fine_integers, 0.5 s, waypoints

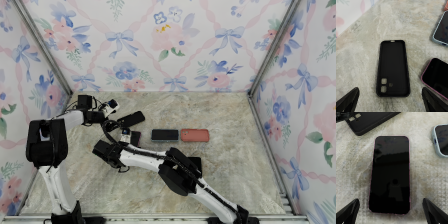R 320 145 42, 63 -3 -77, -9 -100 -3, 93. L 492 224 73, 44 -65 -62, -86 -50 -8, 93. Camera -114 -45 872, 63 0 -78, 0 -100 0
31960,14540,4171,29523,-1486,10591,9301,49234,22373,7280,21778,-13063,11114,9255

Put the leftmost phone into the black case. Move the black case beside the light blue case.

33360,14940,3571,29391,-1911,11233,9344,49734,21873,4780,21788,-13118,11123,9354
